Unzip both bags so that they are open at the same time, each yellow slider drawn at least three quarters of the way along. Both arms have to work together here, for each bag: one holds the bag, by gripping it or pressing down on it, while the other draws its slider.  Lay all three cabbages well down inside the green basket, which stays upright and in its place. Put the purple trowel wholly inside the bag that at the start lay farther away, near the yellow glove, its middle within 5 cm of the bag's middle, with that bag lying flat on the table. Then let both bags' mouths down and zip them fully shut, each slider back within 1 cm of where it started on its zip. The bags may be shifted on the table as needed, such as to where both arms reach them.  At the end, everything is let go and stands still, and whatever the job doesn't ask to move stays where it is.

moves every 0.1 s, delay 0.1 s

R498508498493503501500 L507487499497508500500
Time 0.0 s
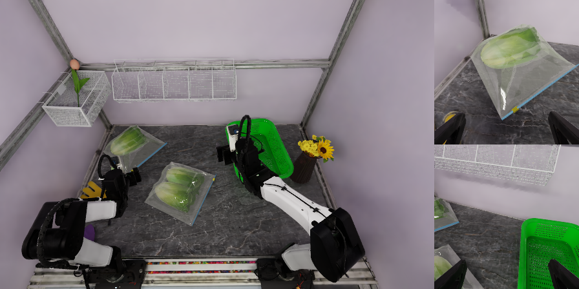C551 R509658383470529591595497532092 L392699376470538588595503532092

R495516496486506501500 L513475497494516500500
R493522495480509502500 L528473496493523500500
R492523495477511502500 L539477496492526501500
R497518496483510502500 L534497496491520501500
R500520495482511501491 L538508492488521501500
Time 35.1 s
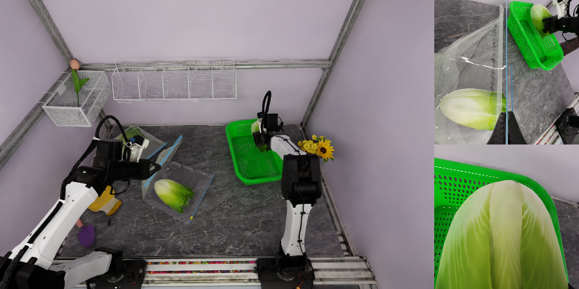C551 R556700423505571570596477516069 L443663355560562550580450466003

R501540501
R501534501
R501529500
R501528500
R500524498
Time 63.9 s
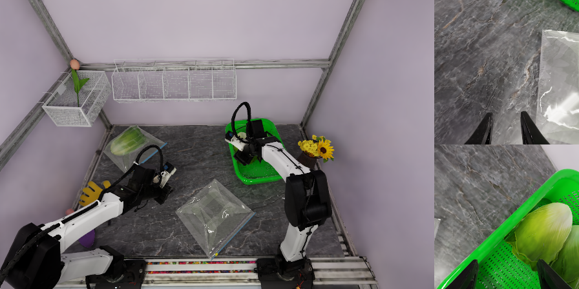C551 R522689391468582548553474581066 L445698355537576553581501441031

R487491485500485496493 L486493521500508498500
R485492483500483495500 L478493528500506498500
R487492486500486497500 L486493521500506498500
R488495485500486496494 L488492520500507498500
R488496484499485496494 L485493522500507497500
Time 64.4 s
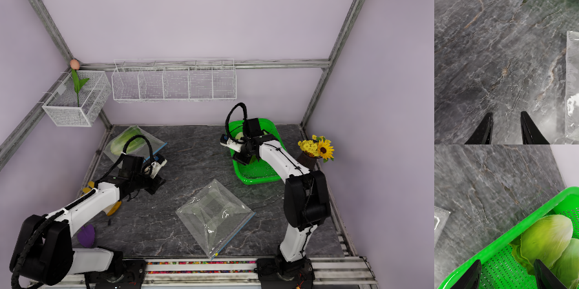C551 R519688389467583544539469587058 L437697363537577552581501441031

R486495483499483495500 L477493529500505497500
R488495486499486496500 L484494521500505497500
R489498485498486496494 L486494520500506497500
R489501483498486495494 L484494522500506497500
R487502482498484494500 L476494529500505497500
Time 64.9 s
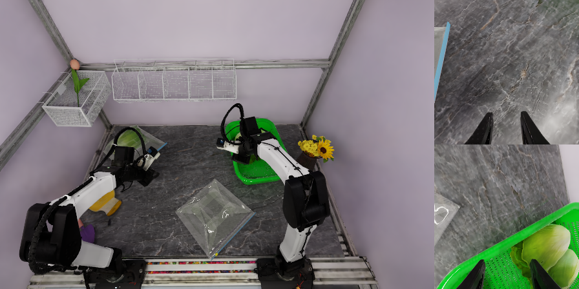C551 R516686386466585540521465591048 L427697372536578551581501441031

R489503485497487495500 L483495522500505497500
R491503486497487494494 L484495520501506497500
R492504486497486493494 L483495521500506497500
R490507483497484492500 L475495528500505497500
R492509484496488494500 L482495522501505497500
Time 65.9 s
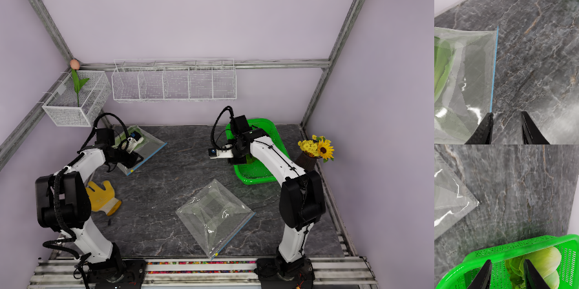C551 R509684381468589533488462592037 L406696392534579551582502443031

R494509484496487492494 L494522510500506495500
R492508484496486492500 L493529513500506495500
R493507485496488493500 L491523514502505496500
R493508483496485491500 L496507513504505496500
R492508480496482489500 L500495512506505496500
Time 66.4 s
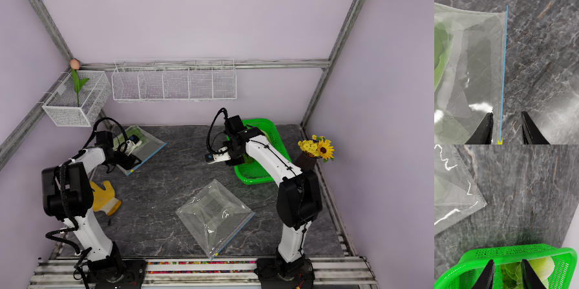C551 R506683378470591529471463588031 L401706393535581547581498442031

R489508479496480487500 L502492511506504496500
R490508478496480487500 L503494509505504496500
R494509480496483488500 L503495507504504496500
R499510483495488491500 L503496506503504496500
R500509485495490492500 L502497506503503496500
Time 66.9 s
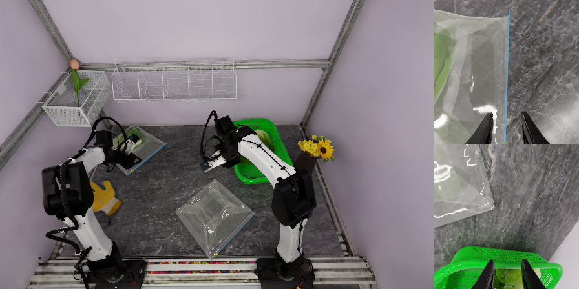C551 R502683374476594525448466579031 L401705395536580549580500441031

R499509485495490492500 L501498504502502497500
R497508484495489492500 L502500501
R495508483495488492500
R497509485495490493500
R500509487495494494500
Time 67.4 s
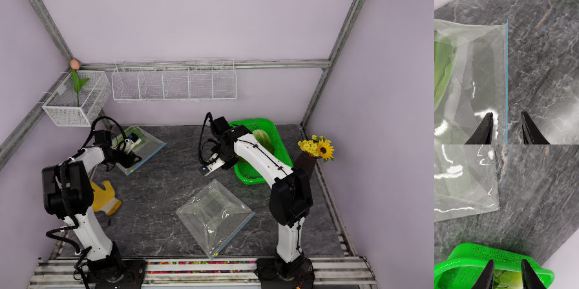C551 R499683372479595522436470570031 L401705396540577550579499439031

R502509489495496496500
R503509490495498497500
R502508491495499497500
R502508490495499497500
R502508492495499498500
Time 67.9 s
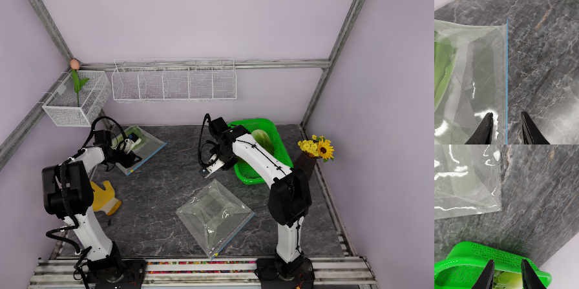C551 R500684371481596521433472569031 L401705397540577550579499439031

R501505494497499499500
R500503496
R500502497
R499501498
R499502498
R499502498
R500501498
R500501498
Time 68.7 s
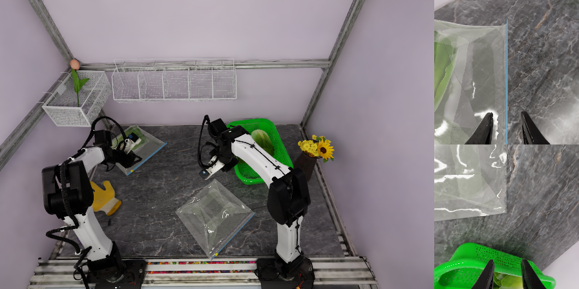C551 R500685370482597518432475569031 L401705397540577550579499439031

hold
hold
hold
hold
L499516500
L499530501
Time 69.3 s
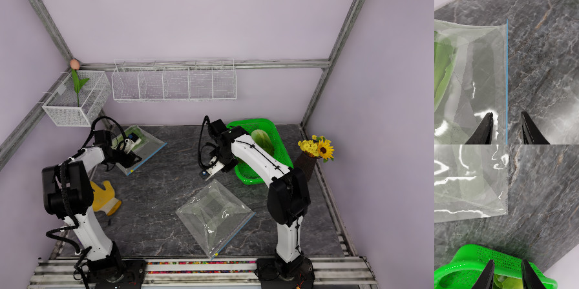C551 R500685369482597517432475569031 L401705397540577550579499439031

L500532500
L501529499
L500520501
L499514503
L499515501
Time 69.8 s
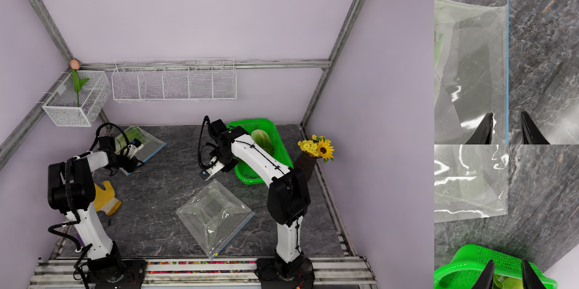C551 R500685369482597517432475569031 L401716397540577549579498439031

L500512500
L500507499
L501503499
L501504497
L501504497
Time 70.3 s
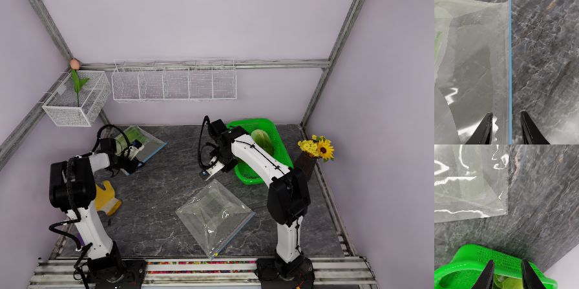C551 R500685369482597517432475569031 L401717398539577550579500439031

L500504496
L500504496498500500469
L501504496498500500469
L501502497499500500488
L500501498
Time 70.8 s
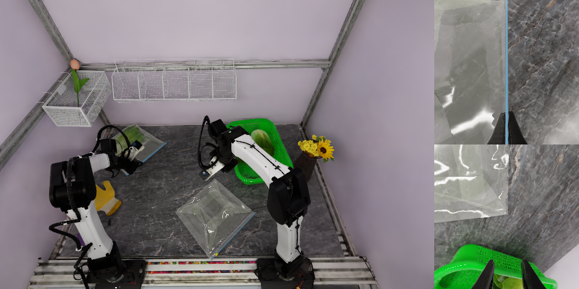C551 R500685369482597517432475569031 L401718397539577550579499439003

hold
hold
hold
hold
L505499497
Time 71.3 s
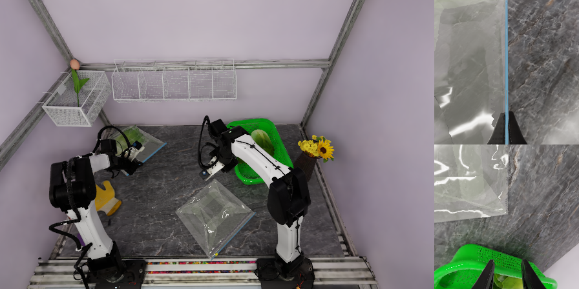C551 R500685369482597518432475569031 L401719397540577550579499439003

L511499494
L522499487500501500498
L534499480
L538499478498502498498
L540498477498502498498
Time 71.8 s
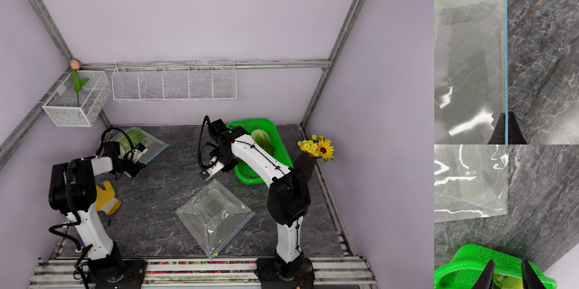C551 R500685369482597518432475569031 L409719392540577550578501437003

L538498477
L534498478498500499498
L536498478498500499498
L536498479498500499498
L533498479
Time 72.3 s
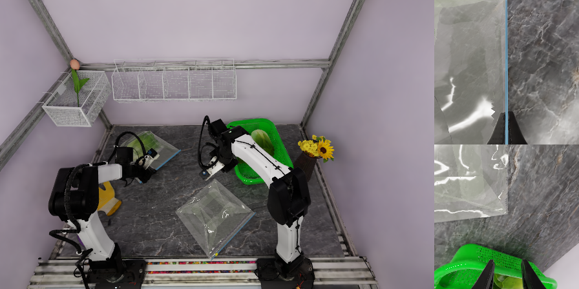C551 R500685369482597518432475569031 L423719384542577548575500434003

L534498478499500499498
L534498478499500500498
L531498479
L534498479499500499498
L534497478
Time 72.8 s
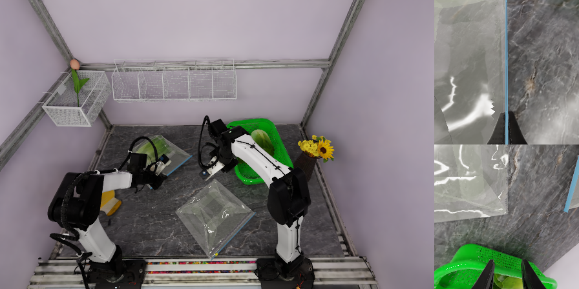C551 R500685369482597518432475569031 L438719376544577546573500431003

L531497480499499499498
L533497479499500499498
L533497480
L530497480499499500498
L532497479499499500498
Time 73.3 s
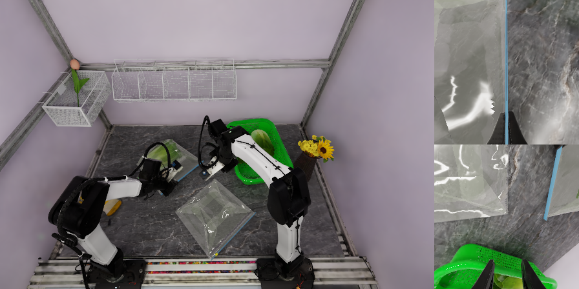C551 R500685369482597518432475569031 L452719368545577545570500429003

L532497479499499500498
L522497484
L517497487
L512498490
L508498492
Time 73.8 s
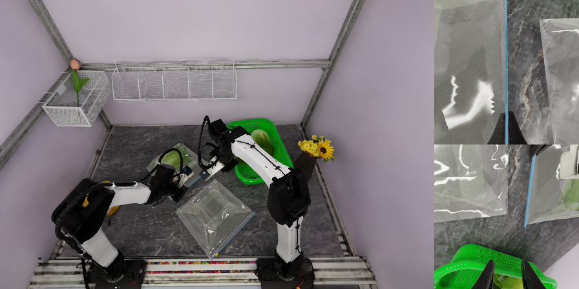C551 R500685369482597518432475569031 L462719362546577544569500428003

L504498494
L500498496
L498497497
L499497497499499500514
L499498497499500500509
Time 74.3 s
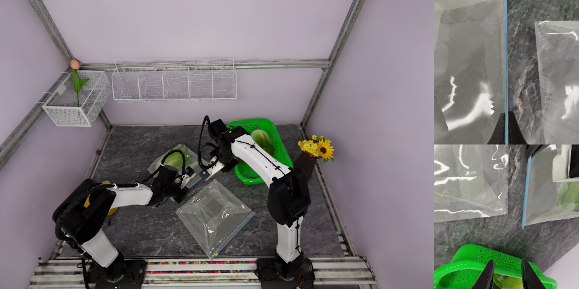C551 R500685369482597518432475569031 L464719361545578544570500429004

L499497498500500500506
L499497500
L500497501
L501497502
L501497502
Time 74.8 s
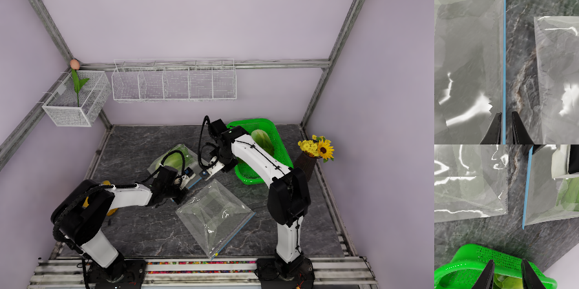C551 R500685369482597518432475569031 L463719360544578543570500429012

L501478502
L501458502
L502440504502500498520
L504431508503500498520
L503454504500500499511
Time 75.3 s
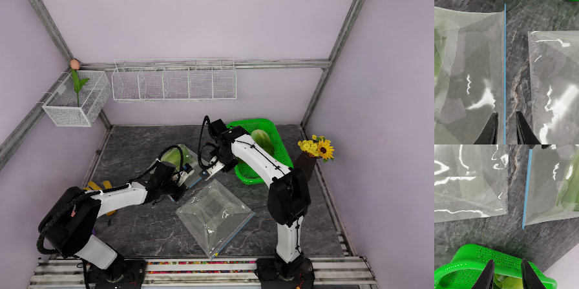C551 R500685369482597518432475569031 L463703361546576546570501429031

L500481499
L499501496496500502500
L500504498497500501500
L502500502
L503498504
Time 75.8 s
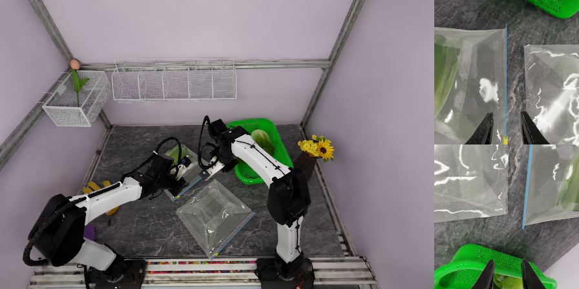C551 R500685369482597518432475569031 L463699360544578544571499429031

L504497504
L504497504
L503497504
L502498502
L502499501
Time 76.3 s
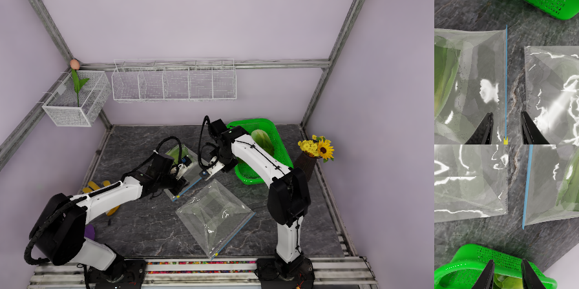C551 R500685369482597518432475569031 L463699361545578544571499429031

L502499501
L502499501
L501499501
hold
hold
hold
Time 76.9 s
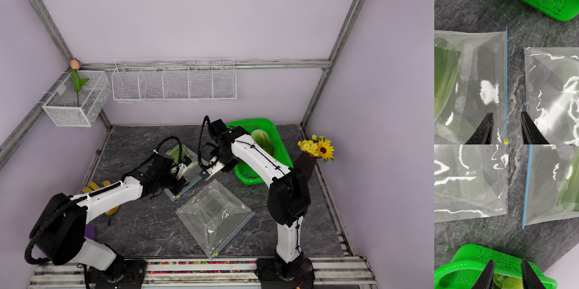C551 R500685369482597518432475569031 L463699361545577544571500429031

hold
R486504494499500499500 L495492508501503499500
R473507489 L489483517503506497500
R462510484498500498500 L484476524504508496500
R458513485498502498500 L478483529504509496522
R460517489498504497500 L477494529503512497521
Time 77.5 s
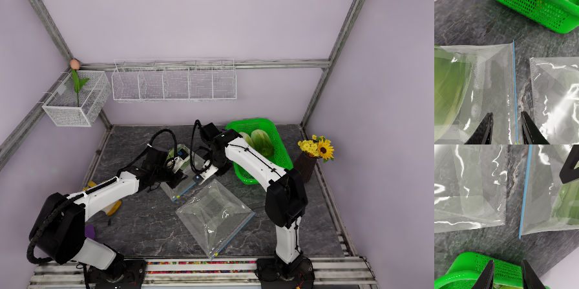C551 R490685363481597516430475567031 L460691370550572547569499427041

R463518490498505496500 L477504528502513497512
R474514495498505497500 L484505517501512498500
R473513494498504497500 L486503517502512497524
R471514492498504497500 L485500521503513496524
R464516489498504496500 L480501529504513495513
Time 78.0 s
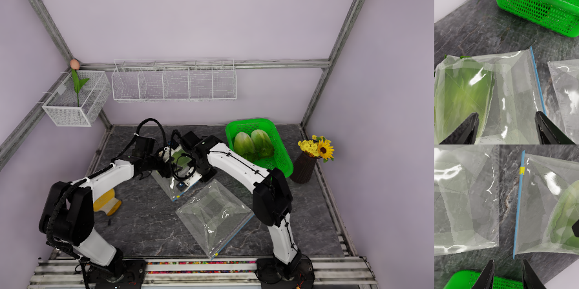C551 R477689359483597515430478568031 L452692381558569544561499421075

R471516490498503496500 L482503521503510496500
R472518490498503496500 L489512509501509498500
R472519491498504496500 L495520501500507498500
R465520491498504496500 L494526503500506499500
R467528493498503496500 L494525503500504499500
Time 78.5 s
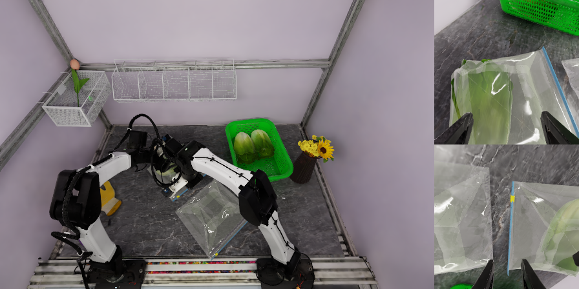C551 R464692354484598513430480568031 L446697389563566541556498417076

R475532496498503496500 L494521500501503499500
R485533501498503496500 L496515497
R488528505500503497500 L498514494
R488523507501503498500 L497514494
R488520505 L497515494
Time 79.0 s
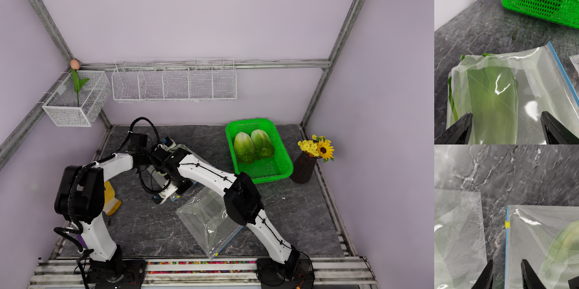C551 R457701352489599510430485570031 L446701391564564542555500416076

R489515505 L496516493
R491513504 L496517493
R493510504 L495520492497501500500
R493510504 L495522492496501501500
R494510504 L494524491496501501500
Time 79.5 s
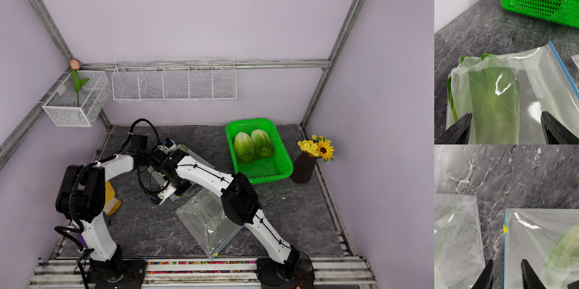C551 R456703352489599511430484570031 L446702391565563543554502416076

R494510504 L494523490495500501500
R495509503 L493522489494500501500
R497506502 L493521489494499502500
R498502501 L493520489493499502500
L493520489493499502500
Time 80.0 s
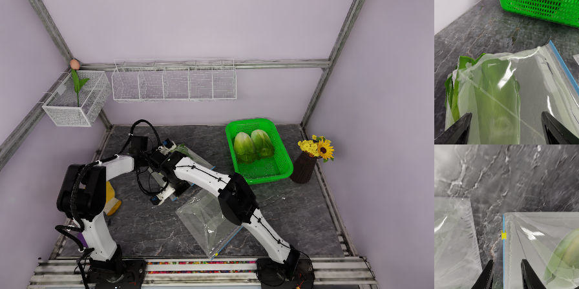C551 R455706353490599511431485571031 L446703392566562543553502415076

L493520488493500502500
L494519489493500502500
L495517489493499501500
L495516489493499501500
L496515490493498501500
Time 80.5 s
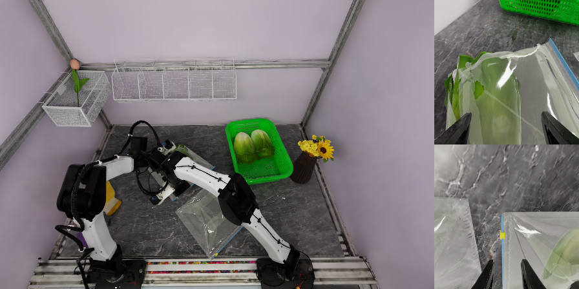C551 R455705353489599512431484571031 L446704392566561543552504415076

L496514491493498502500
L496514491493498502500
L497514491493498502500
L497513491493498502500
L497513491493498502500
L497513491493498502500
L497513491493498502500
L497513491493498502500
L497513491493498502500
L497513491493498502500
L497513491493498502500
R497512499 L497513491493498502500
R494525497 L497513491493498502500
R494530497 L497513491493498502500
R497533497 L497513491493498502500
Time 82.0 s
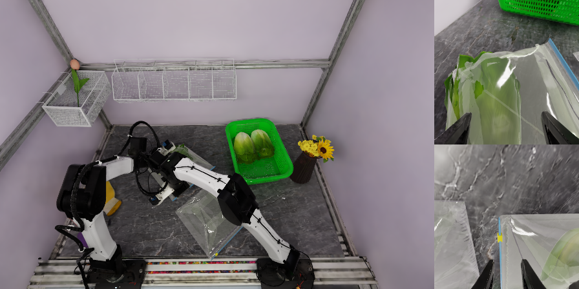C551 R453707353488599512431483570031 L446704392567561543552504415076

R499528500 L497513491493498502500
R500524501 L497513491493498502500
R501518501 L497513491493498502500
R502514501 L497513491493498502500
R503511500 L497513491493498502500
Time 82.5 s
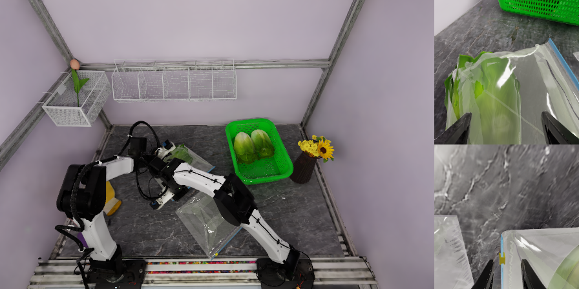C551 R452714352488599513430483570031 L446704392567561543552504415076

R503510500 L497513491493498502500
R504511499498501499495 L497513491493498502500
R505511499498501498495 L497513491493498502500
R504510499498501498495 L497513491493498502500
R503506500499501499495 L497513491493498502500
